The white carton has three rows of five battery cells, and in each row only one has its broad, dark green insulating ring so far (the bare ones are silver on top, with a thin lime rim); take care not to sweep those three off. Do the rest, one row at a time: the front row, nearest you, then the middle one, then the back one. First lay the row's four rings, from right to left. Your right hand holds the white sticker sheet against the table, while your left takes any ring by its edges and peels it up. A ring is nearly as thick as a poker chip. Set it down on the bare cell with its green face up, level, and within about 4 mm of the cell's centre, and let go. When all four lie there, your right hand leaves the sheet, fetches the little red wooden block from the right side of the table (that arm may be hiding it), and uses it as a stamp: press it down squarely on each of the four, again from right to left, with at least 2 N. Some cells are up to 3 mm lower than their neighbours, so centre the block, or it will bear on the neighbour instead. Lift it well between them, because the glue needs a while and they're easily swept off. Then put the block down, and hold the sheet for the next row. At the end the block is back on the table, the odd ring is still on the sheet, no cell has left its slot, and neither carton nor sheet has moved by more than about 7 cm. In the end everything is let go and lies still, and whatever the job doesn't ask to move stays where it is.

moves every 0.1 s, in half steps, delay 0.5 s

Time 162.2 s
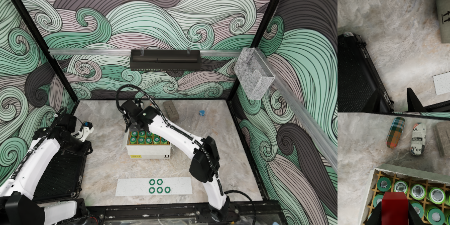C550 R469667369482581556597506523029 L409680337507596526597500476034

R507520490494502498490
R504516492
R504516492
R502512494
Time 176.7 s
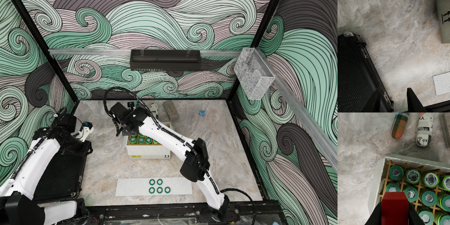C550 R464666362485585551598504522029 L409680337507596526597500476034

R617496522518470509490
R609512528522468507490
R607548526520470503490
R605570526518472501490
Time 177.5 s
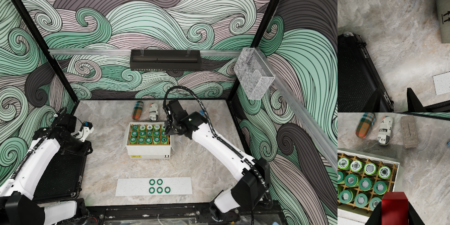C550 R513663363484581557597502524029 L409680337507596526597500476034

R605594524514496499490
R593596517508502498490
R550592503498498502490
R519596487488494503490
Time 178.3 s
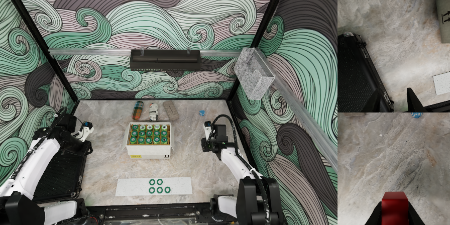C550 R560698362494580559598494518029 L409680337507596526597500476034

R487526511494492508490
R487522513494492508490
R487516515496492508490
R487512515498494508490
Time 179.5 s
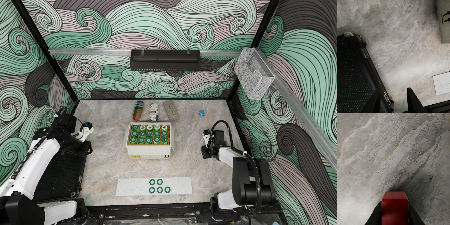C550 R562714358493588548598497521029 L409680337507596526597500476034

hold
hold
hold
hold
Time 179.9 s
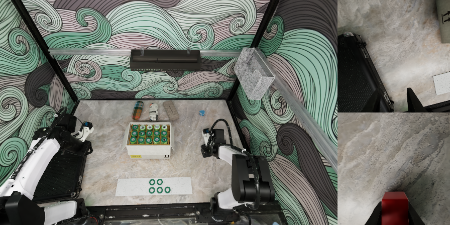C550 R561714360491588547597498522029 L409680337507596526597500476034

R500502498500500500527 L514504495502502498506
R500502498500500500527 L529508490502504498506
R500490500504500500518 L564520473504510498500
R500480500508500500500 L592528461506516496500
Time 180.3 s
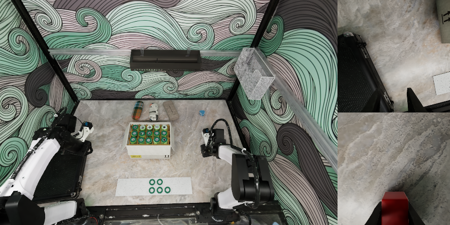C550 R560715360489587547597499523029 L409680337507596526597500476034

R500464500514500499500 L618536458512512495500
R500446500520500499500 L626536465517504491500
R495434482508506508500 L638534475521498487500
R488432461489510517500 L645530486525494483500
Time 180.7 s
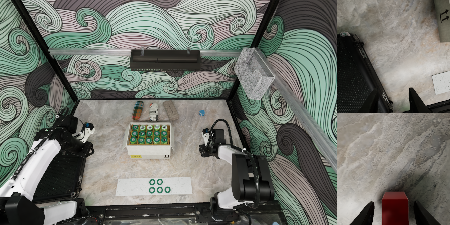C550 R560715360489587547597499523054 L411681336508596525596499474039

R456444424474518529500 L655528484525496479500
R424452396470526536500 L663526483523500477500
R399482368466532542500 L662534471519508479500
R392506356464538544500 L660538461515514483500
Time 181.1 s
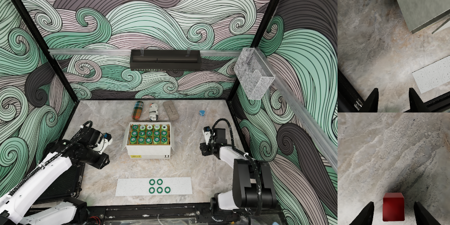C550 R560708362489583554597497523054 L432688327514595526591498458039

R395528360464538542500 L647544456513518487500
R399530372470536538500 L637544455511518491500
R398520390482522535500 L612542466508514492500
R395512402490510532500 L595536475506510492500
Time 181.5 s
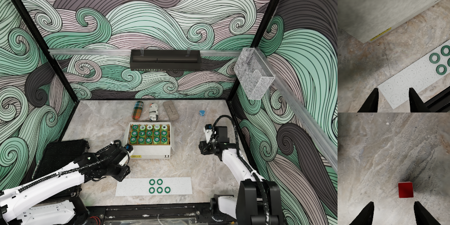C550 R553697354482583553598510518054 L458694318524592531585496447039

R415526413493498522500 L559528491506502494500
R430536424493490514500 L528528498504498498500
R473550450494498502500 L514514505506496498500
R502552472494504494500 L508506506506496498500
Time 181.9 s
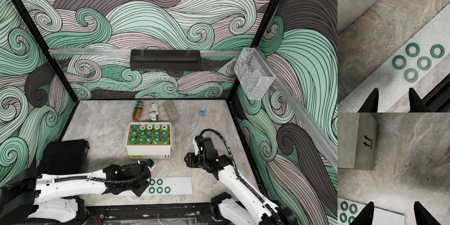C550 R531697334466584543594532511054 L479705306529592527575496434039

R512534495498510494500 L504502506
R512520503502510496500 L502502506
R508508506504508498500 L502504506
R508508504504506498500 L502504506
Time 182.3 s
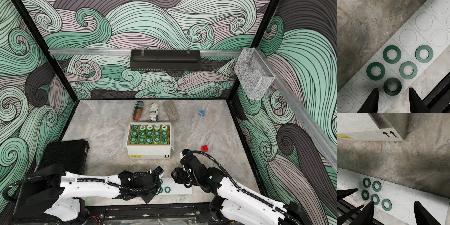C550 R516701317453582533589543519054 L487711303529592526572496430039

R508506504504506498500 L500504504
R510508503504504498500 L500502504
R508506502
R504502502
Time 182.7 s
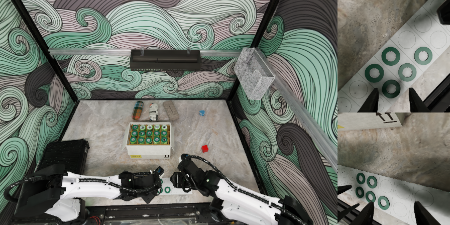C550 R516706314456584531590541516054 L487711303530592527572497431039

hold
hold
hold
hold
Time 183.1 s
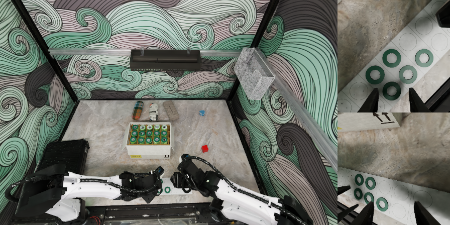C550 R516707314456584532590541516054 L488711304530591529573498431039

hold
R502504498498500500460
R504506496498500498460
R506510494496500496464
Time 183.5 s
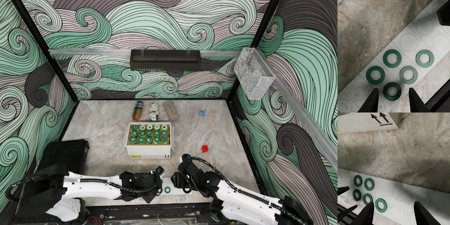C550 R517707315457584534590540515054 L488711304530591529573498432039

R506514492494498494484
R517524487491500489500
R525534479487500485500
R533542474485500481500
R538546470483498479500
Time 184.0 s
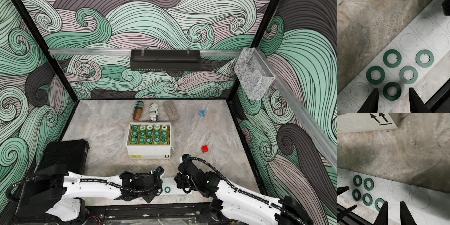C550 R517707315457584534590540515010 L488711304530591529573498432039

R542544466481498477500
R544540464481500477500
R550540459477500475500
R559544453476500471500
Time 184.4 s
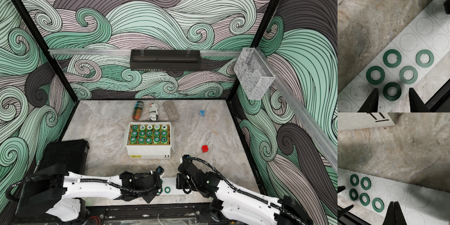C550 R518709314459585532591538514000 L488711304530591529573498432039

R561546451476498471500
R561546453477498473500
R557544455477500475500
R557544453477500475500
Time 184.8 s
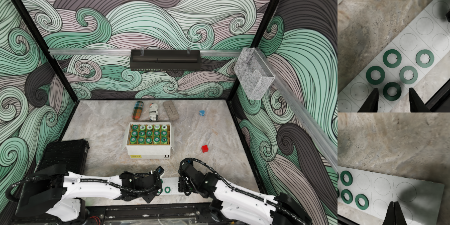C550 R523715310467591526594531512000 L488711304530591529573498432039

R557544453477498475500
R557544453477498475500
R557544453477498475500
R557544453477498475500
R557544453477498475500
R555544453477498475500
R555544453477498475500 L498508498498502504500
R557544453477498475500 L494516496498502506500
R557544453477498475500 L494520496498502508500
R557544453477498475500 L494520494498502506500
R557544453477498475500 L496516496498502506500
R555544453477498475500 L496512496
R557544453477498475500 L500506496
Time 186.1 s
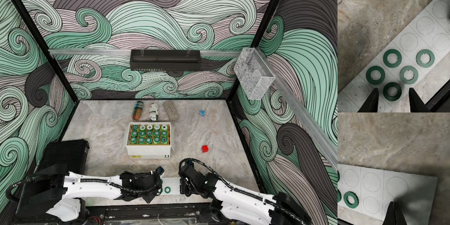C550 R525716309470593524595528511000 L488712304529591529573498432039

R557544453477498475500
R557544453477498475500
R555544453477498475500
R555544453477498475500
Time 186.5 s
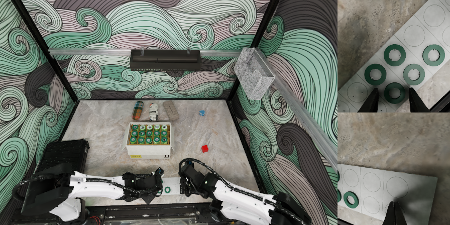C550 R525716309470593524595528511000 L486715303525593528573501432039

R557544453477498475500
R557544453477498475500
R557544453477498475500
R555544453477498475500 L502500498498500500489
R555544453477498475500 L502500498498500500489
R557544453477498475500 L500500498498500500494
R557544453477498475500
R557544453477498475500
R557544453477498475500
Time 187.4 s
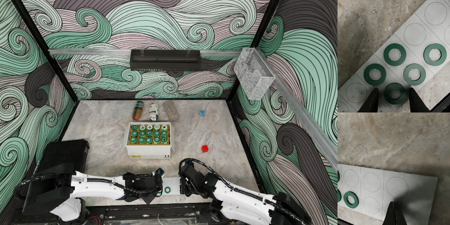C550 R525716309470593524595528511000 L486716303525593527573501431037

R557544453477498475500 L508494496492502492500
R557544453477498475500 L519488491485504481500
R555544453477498475500 L517474491481504473500
R557544453477498475500 L513460491482504467500
R557544453477498475500 L496448492493502476500
R557544453477498475500 L478440497505498486500
R555544453477498475500 L464428502506502504500
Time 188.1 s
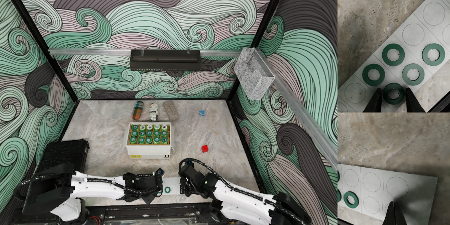C550 R525716309470593524595528511000 L486715303526593527572500431030

R557544453477498475500 L448426503501506522500
R557544453477498475500 L461392522500510528500
R557544453477498475500 L478356541501514524500
R557544453477498475500 L508334573505514510500
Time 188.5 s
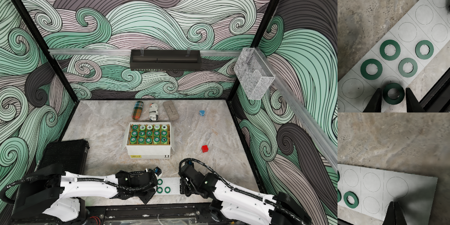C550 R525716309470593524595528511000 L486712301535591519571487431030

R555544453477498475500 L525338591508514502500
R557544453477498475500 L523384621506510506500
R557544453477498475500 L520426641503508510500
R557544453477498475500 L508470649499504518500
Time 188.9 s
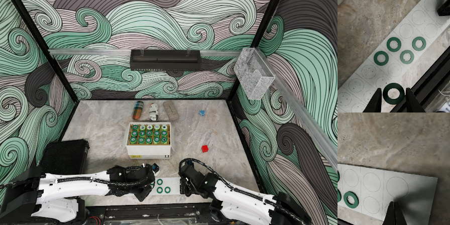C550 R525716309470593524595528511000 L482699302530593519570492429030

R555544453477498475500 L502490646495504520500
R557544453477498475500 L508494645495502516500
R557544453477498475500 L516492645497502510500
R557544453477498475500 L527484640506500500500
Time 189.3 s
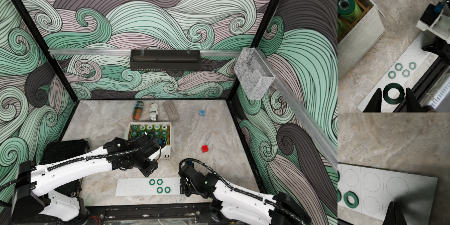C550 R525716309470593524595528511000 L490674321533592523568494427030

R557544453477498475500 L535482630512498493500
R555544453477498475500 L520492583508498494500
R555544453477498475500 L507502548
R555544453477498475500 L493504516
